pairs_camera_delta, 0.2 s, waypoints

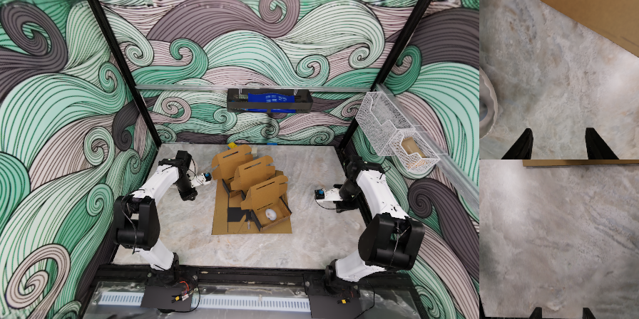R 405 194 809, 0 66 75, 4 -75 66, 39. L -225 158 896, 5 54 84, 46 73 -50, 50. Camera 882, -1 -65 -76

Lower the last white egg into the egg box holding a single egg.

R: position x=+0 y=+0 z=+0 rotation rx=+0.0 ry=-0.2 rz=-0.2 grip=+1 | L: position x=-38 y=-35 z=+31 rotation rx=+2.6 ry=-8.9 rz=-13.5 grip=-1
